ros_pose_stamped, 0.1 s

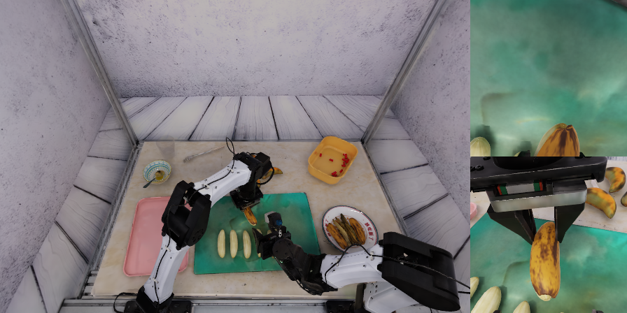R 232 -21 111, 83 43 -35, 42 -90 -12, 52. L 330 31 83, 0 0 -100, 43 -90 -1, 23. Camera -133 63 888, 66 1 -75, 0 -100 -1
right_pose: {position: {x: 0.2319, y: -0.0214, z: 0.1113}, orientation: {x: -0.810, y: -0.144, z: -0.544, w: 0.168}}
right_gripper: {position: 0.0520}
left_pose: {position: {x: 0.3299, y: 0.0308, z: 0.0829}, orientation: {x: -0.976, y: -0.219, z: 0.002, w: 0.003}}
left_gripper: {position: 0.0231}

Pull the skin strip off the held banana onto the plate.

right_pose: {position: {x: 0.2364, y: -0.0178, z: 0.1106}, orientation: {x: -0.814, y: -0.131, z: -0.537, w: 0.178}}
right_gripper: {position: 0.0516}
left_gripper: {position: 0.0221}
